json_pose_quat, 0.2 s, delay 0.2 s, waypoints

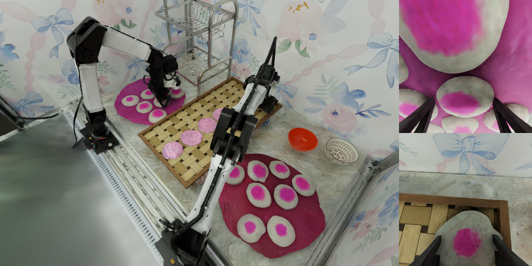R 616 -100 78, 63 6 -78, 9 -100 0, 69. L 314 295 23, -2 5 -100, -16 -99 -5, 91. Camera -20 -375 672, 41 46 -79, 74 -67 0
{"right": {"position": [0.616, -0.100, 0.078], "rotation": [0.017, -0.941, -0.043, -0.334], "gripper": 0.069}, "left": {"position": [0.314, 0.295, 0.023], "rotation": [0.025, -0.996, 0.082, 0.014], "gripper": 0.091}}

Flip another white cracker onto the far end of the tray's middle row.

{"right": {"position": [0.617, -0.099, 0.078], "rotation": [0.020, -0.941, -0.042, -0.335], "gripper": 0.054}, "left": {"position": [0.318, 0.294, 0.023], "rotation": [0.025, -0.996, 0.083, 0.004], "gripper": 0.093}}
